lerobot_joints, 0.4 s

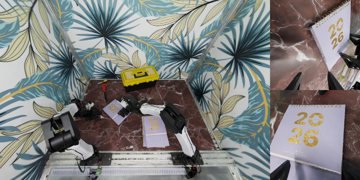R joints 48 132 90 -5 -15 -2, 353 160 23, 23 68 -70, 85 -49 -20, 92. L joints 28 97 57 -53 38 5, 286 337 62, 24 -57 -79, 31 -73 62, 47. Camera -35 58 797, 62 -2 -78, -1 -100 1
{"right_j1.pos": 47.7, "right_j2.pos": 131.9, "right_j3.pos": 90.4, "right_j4.pos": -4.8, "right_j5.pos": -15.4, "right_j6.pos": -1.6, "right_grip.pos": 98, "left_j1.pos": 27.8, "left_j2.pos": 97.1, "left_j3.pos": 57.5, "left_j4.pos": -52.9, "left_j5.pos": 38.1, "left_j6.pos": 5.5, "left_grip.pos": 50}

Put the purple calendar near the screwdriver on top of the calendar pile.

{"right_j1.pos": 49.7, "right_j2.pos": 130.4, "right_j3.pos": 87.7, "right_j4.pos": -3.6, "right_j5.pos": -12.8, "right_j6.pos": 1.3, "right_grip.pos": 99, "left_j1.pos": 27.8, "left_j2.pos": 97.1, "left_j3.pos": 57.5, "left_j4.pos": -52.8, "left_j5.pos": 38.1, "left_j6.pos": 5.5, "left_grip.pos": 50}
